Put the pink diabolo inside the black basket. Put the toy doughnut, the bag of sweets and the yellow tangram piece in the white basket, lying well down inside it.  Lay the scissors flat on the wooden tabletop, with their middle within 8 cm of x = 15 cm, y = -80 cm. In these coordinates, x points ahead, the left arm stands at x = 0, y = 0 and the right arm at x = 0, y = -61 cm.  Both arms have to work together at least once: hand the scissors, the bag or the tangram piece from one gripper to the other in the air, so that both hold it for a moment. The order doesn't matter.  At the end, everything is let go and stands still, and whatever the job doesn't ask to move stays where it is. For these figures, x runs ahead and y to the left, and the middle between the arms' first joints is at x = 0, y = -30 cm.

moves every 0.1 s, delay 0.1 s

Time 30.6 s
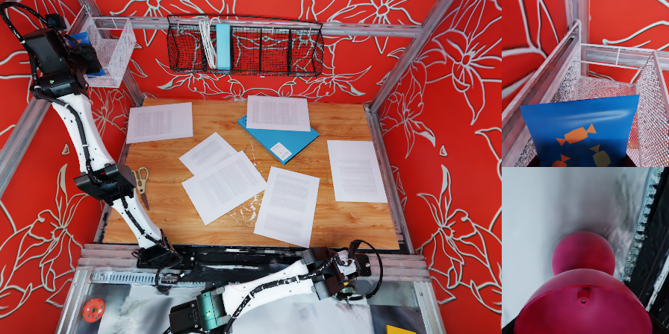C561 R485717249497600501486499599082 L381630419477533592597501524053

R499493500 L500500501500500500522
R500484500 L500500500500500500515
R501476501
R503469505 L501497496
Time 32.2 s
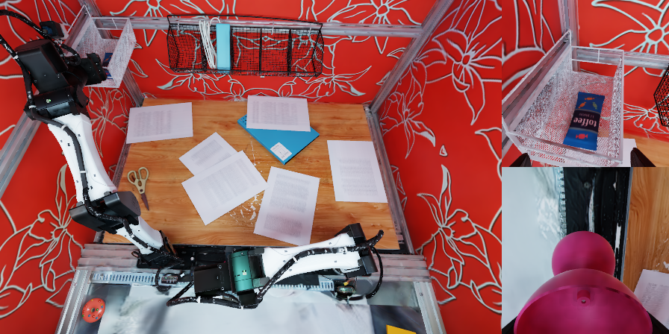C561 R498693274487598514505487599082 L392623400478531593597500523074

R503477538507510513490 L508510481495497498500
R502478539507510513490 L506520481491496496500
R506478545508512514490 L505534479487496494500
R503479537507510512490 L504528482489497495500
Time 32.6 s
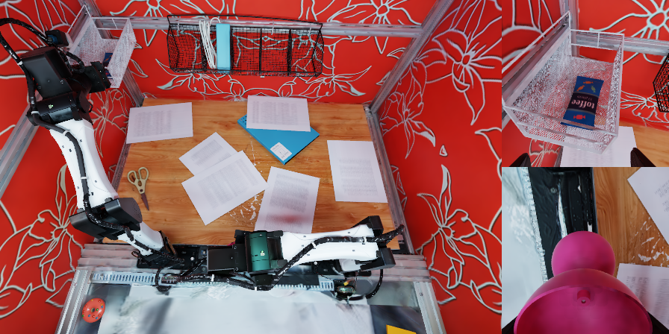C561 R501689284481596520515483597082 L393629396478539590597499524074

R503477537508509513490 L504530482488497495500
R502478539509509514490 L504530480488496495500
R505478546510511515490 L504537477486496494500
R503479538509509513490 L503528480488496495500
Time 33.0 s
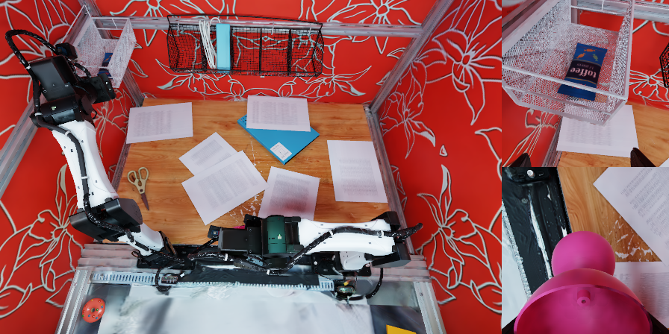C561 R505684294476593527526479594082 L394640393479551583597497526074

R502477538510509514490 L503528480488496495500
R502477540510509514490 L502530479488496495500
R505476547511511515490 L501538477485495494500
R502477538510509513490 L501531479487496495500
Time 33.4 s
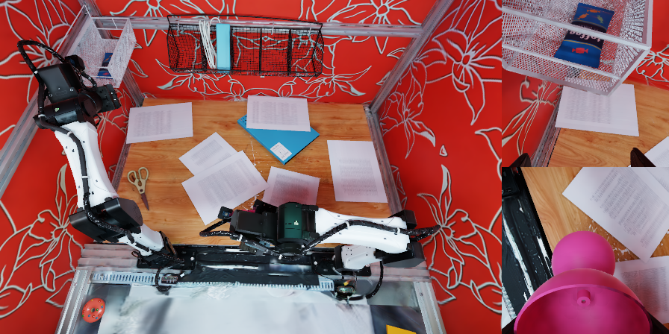C561 R509680304472589535537476590082 L395650389481563576596496527074

R502475537511508514490 L500529478487495496500
R502476540511509514490 L499533478486495495500
R506475548512511515490 L499543476483495494500
R503475539511509513490 L499534479486496495500
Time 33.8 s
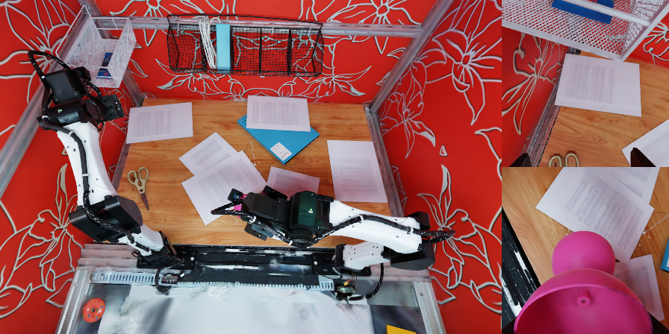C561 R513677315469584544547474584082 L395658385483572567595495530074

R502473538512509514490 L500536479486496495472
R502472540513510514490 L500539479484496494472
R502477536511509512490 L499535481486496495485
R504473539512510513490 L499537480484496495500
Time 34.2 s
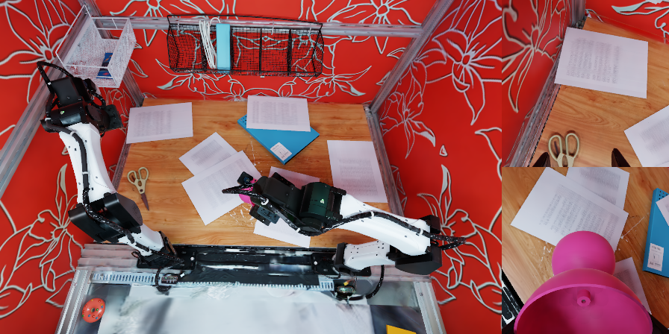C561 R516673324467579552556472578082 L395667381485580558595495532046

R505471541513510514490 L499542479483496494500
R503474536512509513490 L500537481485496495500
R505471538513510514490 L500541479483496494500
R505468541514510514490 L500542477482496494500
